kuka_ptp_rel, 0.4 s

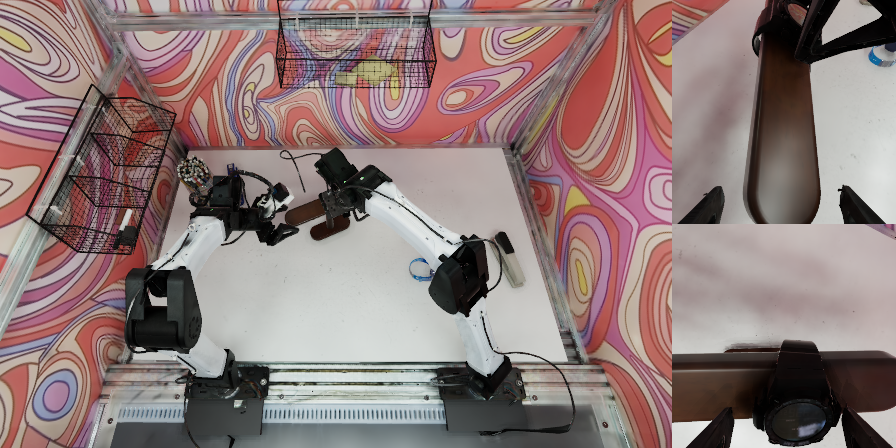R joints 42 127 124 -60 12 13, 424 25 170, 48 14 -87, 41 -91 8, 68. L joints -3 96 64 -27 46 47, 381 165 145, 33 -74 -59, -90 -44 4, 74. Camera -83 19 938, 49 2 -87, 0 -100 -2

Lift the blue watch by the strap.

R: PTP_REL {A1 -2.74, A2 -11.76, A3 -15.47, A4 6.01, A5 -4.48, A6 0.05}
R: GRIP(69.1)
L: PTP_REL {A1 -6.40, A2 -8.64, A3 -4.70, A4 -0.61, A5 -6.61, A6 -9.89}
L: GRIP(73.8)
